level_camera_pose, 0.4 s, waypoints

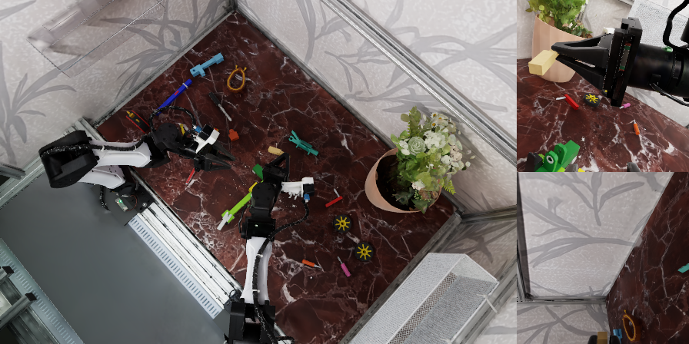R 78 951 251, 41 23 88, 6 96 -28, 5. L -86 966 242, 94 1 -33, -30 -40 -87, 28. Camera 1166, 0 98 21, 100 0 0
R520738313541523588506596472005 L478742310594501467470460413028

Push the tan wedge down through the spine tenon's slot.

R520730314543505590504600493000 L482736316598498479483432429028
